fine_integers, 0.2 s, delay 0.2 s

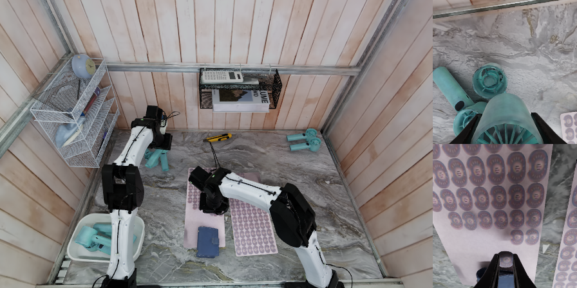R 281 34 43, 5 5 -100, -4 -100 -5, 19. L 566 254 103, 41 -6 -91, -14 -99 0, 53. Camera -93 48 896, 64 -3 -76, -2 -100 3
28135,3356,4275,-30864,712,-703,1890,56627,25440,10323,30344,-2168,6501,5345

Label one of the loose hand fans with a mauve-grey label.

27873,1987,9304,-29732,2802,-2291,1554,51000,21567,12461,30097,372,4358,1222
